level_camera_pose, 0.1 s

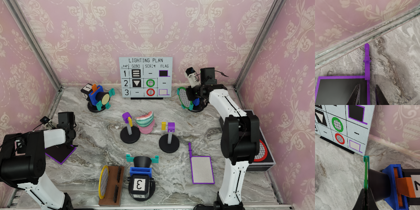R 165 707 670, -34 70 63, 88 0 47, 4. L -492 834 480, -64 67 37, 50 -1 87, 23. Camera 879, 1 77 63, 100 -1 0
R541677417466570563588500547004 L377708370436567537550499587023

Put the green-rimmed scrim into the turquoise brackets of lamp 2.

R541680418466570562588501547000
